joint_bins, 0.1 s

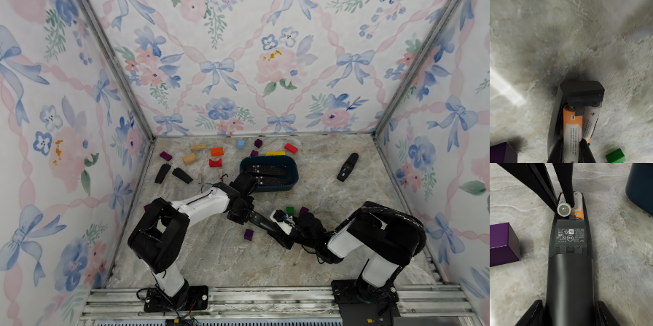R joints 47 100 15 54 -8 -5, 224 -33 16, 49 71 -51, 83 -56 0, 39. L joints -38 98 60 -33 5 -102, 277 66 43, 19 -27 -95, 85 -44 29, 13. Camera -118 68 882, 61 0 -80, -3 -100 -2

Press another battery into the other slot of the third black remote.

128 128 128 128 128 128 0 127 128 128 128 120 127 0
